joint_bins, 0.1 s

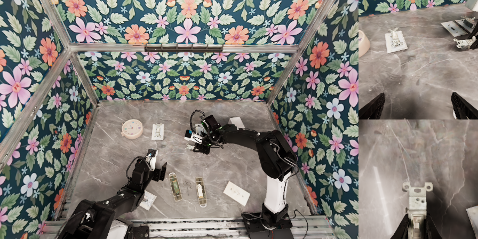R joints 28 114 74 -27 -21 -35, 363 -46 49, 15 49 -86, 93 -37 -5, 21. L joints -27 73 12 33 -1 -2, 292 161 84, 79 -37 -48, -42 -91 1, 91. Camera -108 106 923, 61 -8 -79, -11 -99 2

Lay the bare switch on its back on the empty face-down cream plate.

128 129 129 131 135 141 0 128 128 128 128 128 128 255
